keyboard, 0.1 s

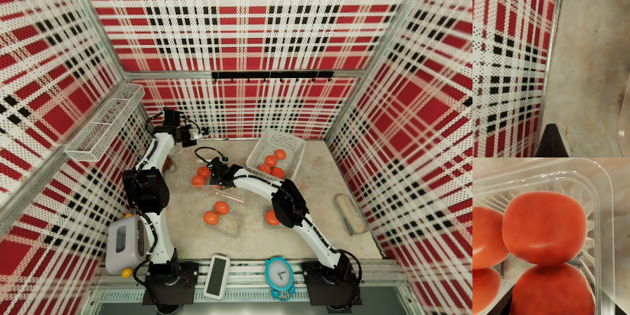R -92 753 460, -25 85 46, 96 28 1, 68. L -209 586 621, 36 68 64, 16 63 -76, 0. Camera 796, 0 77 64, 100 0 0

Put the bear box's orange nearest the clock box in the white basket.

R> d7 r21 s2 x7
